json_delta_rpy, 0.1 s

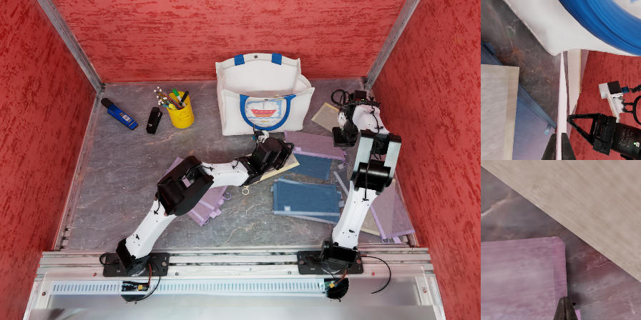R 413 -408 29, 6 -5 -100, -2 -100 5, 0. L 394 -209 64, 63 -67 -40, 27 -30 92, 4. Camera -142 -30 982, 47 0 -88, -1 -100 -1

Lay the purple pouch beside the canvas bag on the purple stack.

{"right": {"position": {"x": -2.0, "y": -1.8, "z": 13.0}, "rotation": {"roll": 0.3, "pitch": 0.3, "yaw": -0.1}}, "left": {"position": {"x": 2.2, "y": -1.2, "z": 10.5}, "rotation": {"roll": -1.1, "pitch": -0.8, "yaw": 0.2}, "grip": 0.00}}
